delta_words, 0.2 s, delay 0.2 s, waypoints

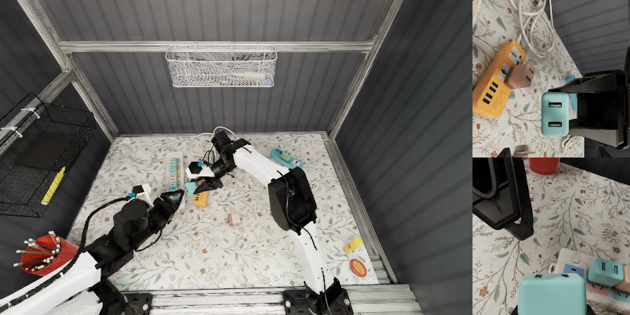R -151 641 388, -80 48 -35, -45 -11 88, 40. L -197 616 329, 42 36 83, 47 -87 14, 61. Camera 793, 0 77 63, 100 0 0

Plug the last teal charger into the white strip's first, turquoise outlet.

R down 4 tipaway 0 close 14 L right 10 down 10 away 15 tipaway 0 open 1
